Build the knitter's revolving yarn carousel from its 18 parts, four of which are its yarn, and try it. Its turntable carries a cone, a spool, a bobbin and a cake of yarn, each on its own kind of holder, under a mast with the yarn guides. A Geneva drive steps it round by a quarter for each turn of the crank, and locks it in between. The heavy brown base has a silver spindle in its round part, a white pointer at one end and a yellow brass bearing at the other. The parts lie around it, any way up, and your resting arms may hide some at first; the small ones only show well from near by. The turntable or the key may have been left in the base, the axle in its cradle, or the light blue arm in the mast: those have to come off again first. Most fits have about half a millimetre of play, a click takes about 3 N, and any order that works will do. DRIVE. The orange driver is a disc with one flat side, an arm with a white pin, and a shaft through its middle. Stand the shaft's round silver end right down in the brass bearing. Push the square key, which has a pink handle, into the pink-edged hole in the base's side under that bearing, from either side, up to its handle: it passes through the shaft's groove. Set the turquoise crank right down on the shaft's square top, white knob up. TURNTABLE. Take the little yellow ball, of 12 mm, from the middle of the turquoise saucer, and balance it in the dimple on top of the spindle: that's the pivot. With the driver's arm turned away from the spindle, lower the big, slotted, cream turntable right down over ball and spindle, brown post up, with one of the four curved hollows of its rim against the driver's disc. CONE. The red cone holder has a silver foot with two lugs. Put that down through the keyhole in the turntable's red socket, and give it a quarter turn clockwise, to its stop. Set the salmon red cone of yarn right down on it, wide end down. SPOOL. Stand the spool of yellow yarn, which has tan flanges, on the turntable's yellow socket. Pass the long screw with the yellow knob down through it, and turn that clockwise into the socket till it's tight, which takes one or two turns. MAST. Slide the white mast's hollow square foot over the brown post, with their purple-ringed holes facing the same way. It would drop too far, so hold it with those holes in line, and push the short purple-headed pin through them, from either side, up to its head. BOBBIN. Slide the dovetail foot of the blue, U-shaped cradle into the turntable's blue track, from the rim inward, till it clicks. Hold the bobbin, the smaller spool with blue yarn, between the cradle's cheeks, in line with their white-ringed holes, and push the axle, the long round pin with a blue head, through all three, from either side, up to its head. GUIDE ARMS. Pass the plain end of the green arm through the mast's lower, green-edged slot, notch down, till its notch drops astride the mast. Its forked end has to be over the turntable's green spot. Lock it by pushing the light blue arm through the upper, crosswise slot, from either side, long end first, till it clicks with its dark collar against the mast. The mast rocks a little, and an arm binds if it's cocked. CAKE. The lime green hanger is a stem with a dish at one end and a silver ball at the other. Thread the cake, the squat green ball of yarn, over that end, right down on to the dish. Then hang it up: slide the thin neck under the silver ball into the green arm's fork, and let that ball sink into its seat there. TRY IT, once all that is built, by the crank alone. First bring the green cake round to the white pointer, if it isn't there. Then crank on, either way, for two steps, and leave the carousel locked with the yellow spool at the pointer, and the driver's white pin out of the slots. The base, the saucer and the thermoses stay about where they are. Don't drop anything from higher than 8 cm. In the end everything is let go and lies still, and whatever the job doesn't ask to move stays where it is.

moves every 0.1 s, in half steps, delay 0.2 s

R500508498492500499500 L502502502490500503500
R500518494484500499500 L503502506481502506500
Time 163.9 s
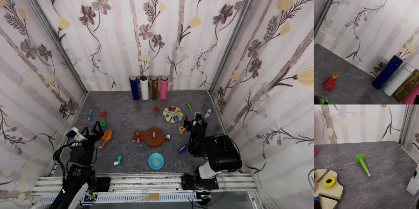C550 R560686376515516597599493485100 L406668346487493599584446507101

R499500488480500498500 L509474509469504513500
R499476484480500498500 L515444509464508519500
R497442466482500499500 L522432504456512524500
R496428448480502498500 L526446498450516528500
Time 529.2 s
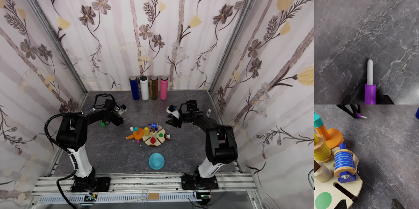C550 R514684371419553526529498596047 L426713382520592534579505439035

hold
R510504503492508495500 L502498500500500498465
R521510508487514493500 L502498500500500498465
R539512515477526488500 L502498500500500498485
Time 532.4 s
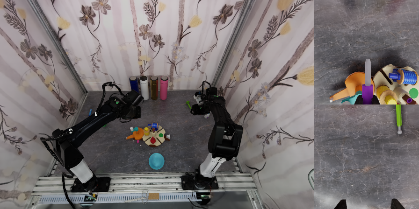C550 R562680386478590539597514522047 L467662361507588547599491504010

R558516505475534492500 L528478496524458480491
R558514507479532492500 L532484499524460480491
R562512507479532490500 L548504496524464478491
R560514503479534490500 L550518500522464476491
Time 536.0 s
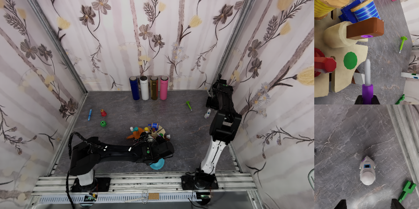C550 R593683396511597523594497466047 L507686337523560577551425542010

L498506500
L498508498
L498508498
L498506498
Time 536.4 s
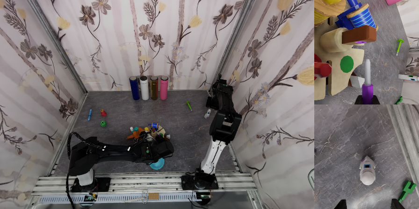C550 R593683396511597523594497466047 L506685337523558578551425541010

L498506498
L500504498
hold
hold
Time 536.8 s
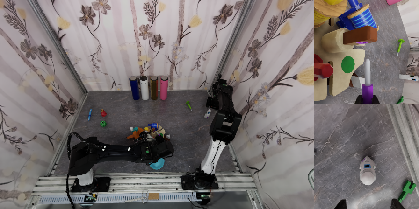C550 R594683396511597523594497466047 L506686337522559578552425541010

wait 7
R501522506500496500500
R503538510500494500500
R505552512500492498500
R505556508498492500500
R505556506496494500500
R505550506
R504546504
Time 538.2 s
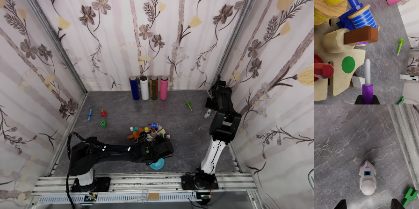C550 R594687397512596524595497468047 L506686337522559578552425541010

R504544502
R504542502
R502542502
R502544498
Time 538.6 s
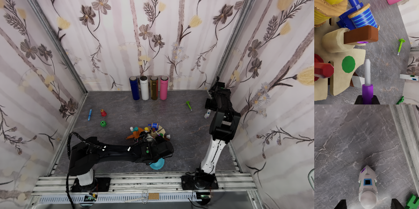C550 R595690399512596525595496469047 L506686337522559578552425541010

R500540496
R500534496
R500528496
R500526494
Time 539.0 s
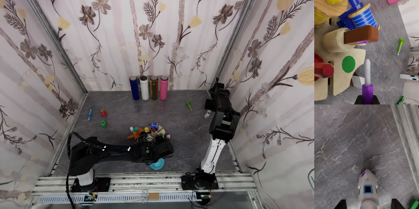C550 R595693399512596525595496469047 L506686337522559578552425541010

R500526494
R500526494
R501524492
R499516494
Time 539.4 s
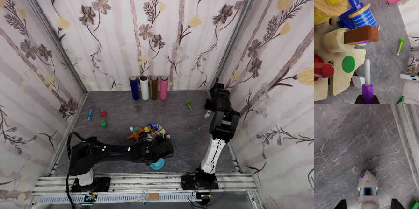C550 R595694400512596525595496469047 L506686337522559578552425541010

R500506498
hold
hold
hold
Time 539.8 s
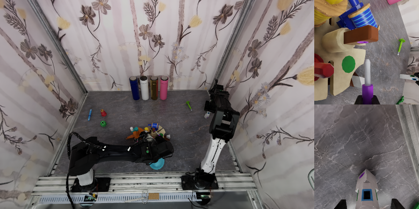C550 R595697399511597523595496470047 L506686337522559578552425541010

hold
R500498500500500500460
R500498500500500500460
R500498500500500500472
R500498500500500500479
R500498500500500500479
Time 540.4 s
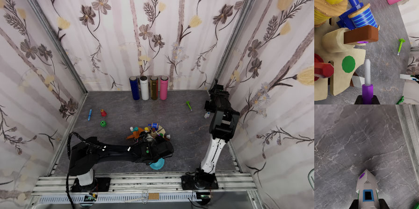C550 R595697399511597523595496470022 L506686337522559578552425541010

R500498500500500500479
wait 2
R495488494496500500490
R489478487492502501490
R467450485492502501490
R447428488494504501490
R425428486
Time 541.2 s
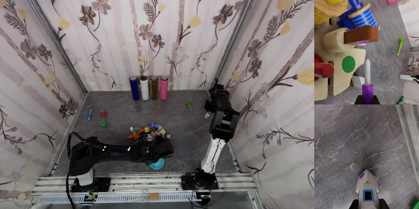C550 R595695398511597521595496470022 L506686337522559578552425542010

R411432483498502500490
R411432479
R418426475502504496490
R422424471504504496490
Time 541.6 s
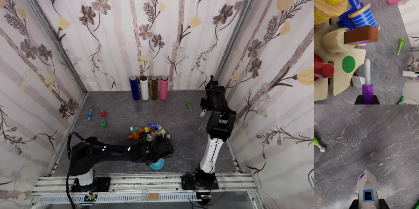C550 R583690398508598518596497472022 L506686337522559578552425542010

R422426469504504496490
R448440476504504496490
R448444470504504496490
R445444467504504494490
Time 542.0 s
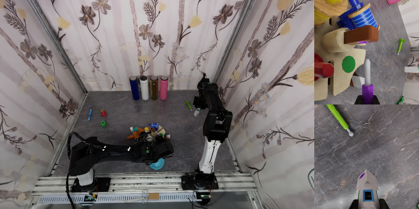C550 R570683396507598517596498474022 L506686337522559578552425542010

R433438460504504494490
R447446465504504494490
R447450457502504496490
R452454452502504496490
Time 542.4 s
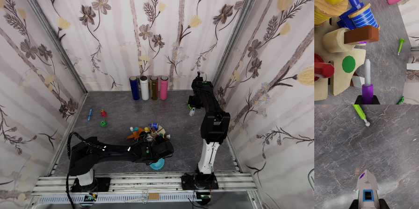C550 R559678393507598518597497475022 L506686337522559578552425542010

R442450445500504496490
R454456454
R452454452502502494490
R452456450502504494490
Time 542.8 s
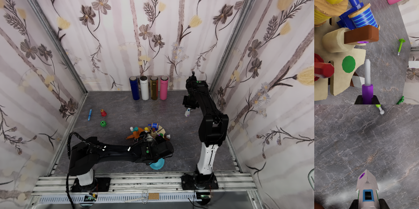C550 R550674388507598518597497477022 L506686337522559578552425542010

R445450443504504494490
R458454450504504494490
R458456452504504494490
R456462454502504494490
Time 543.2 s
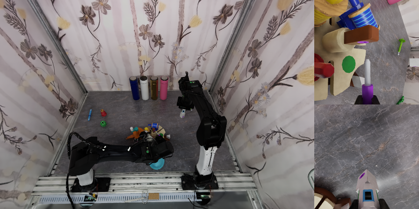C550 R540671383507598517598497479022 L506686337522559578552425542010

R442460451504504494490
R455458462506504497490
R455454466508504497490
R453452466510504497490
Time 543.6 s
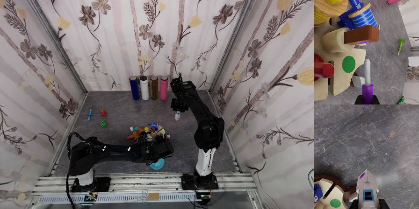C550 R530669377508598516598495481022 L506686337522559578552425542010

R441452463510504495490
R453462468508502497490
R455468466506504497490
R457474464504504494490
